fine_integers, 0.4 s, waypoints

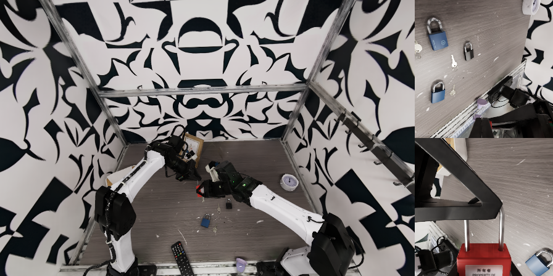R 269 11 204, 23 72 -65, 25 -69 -68, 38. L 326 27 214, -16 -71 -69, -3 -69 72, 3. Camera -62 -17 877, 70 0 -72, -2 -100 -2
26895,1098,20441,-23074,-1765,-4021,3840,32610,2699,21358,23303,-1187,-1766,269

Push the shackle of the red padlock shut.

26926,903,20704,-22909,-1818,-4184,0,32769,2697,21744,23068,-1195,-1797,0
